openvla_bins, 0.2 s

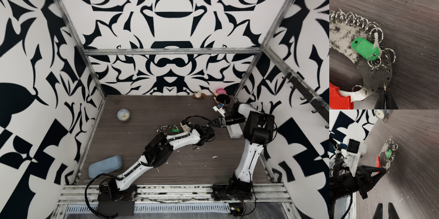R 292 92 895, -94 21 25, 26 -1 97, 9. L 132 180 928, -29 7 96, 90 -31 29, 1. Camera 885, 1 -62 -78

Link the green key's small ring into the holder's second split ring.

128 128 128 128 128 128 24 129 130 131 128 128 128 0
